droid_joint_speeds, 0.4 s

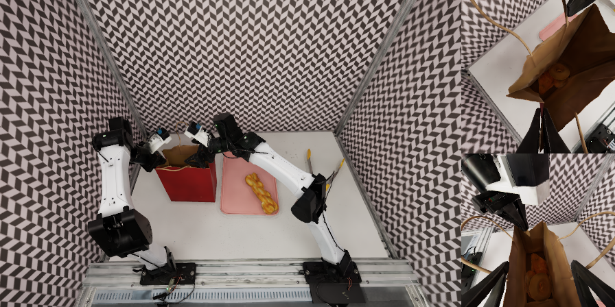R joints 48 130 137 -36 -30 -16, 354 212 298, 14 89 -43, 99 -16 0, 93. L joints 18 89 99 -80 29 57, 333 324 270, 42 -37 -83, -69 -72 -2, 2. Camera -131 62 879, 63 1 -78, -1 -100 -1

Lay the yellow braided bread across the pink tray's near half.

[-0.07, -0.34, -0.43, 0.00, 0.01, -0.04, 0.00, 0.00, 0.00, 0.00, 0.00, 0.00, 0.00, 0.99]
